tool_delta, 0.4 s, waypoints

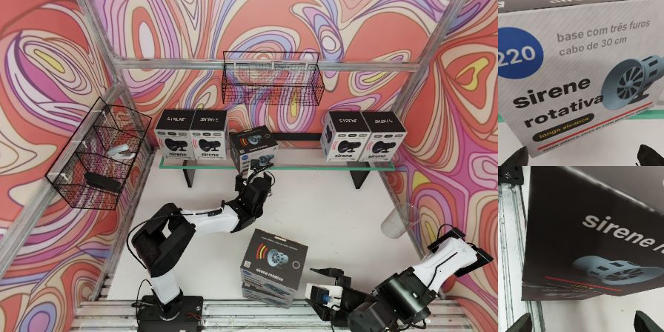R 177 708 186, -69 55 47, 27 -40 88, 73. L 19 688 562, 1 23 97, 100 1 -1, 77. Camera 881, 0 75 66, 100 0 0

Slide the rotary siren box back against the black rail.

R510506499496505507501 L500499500500499500501
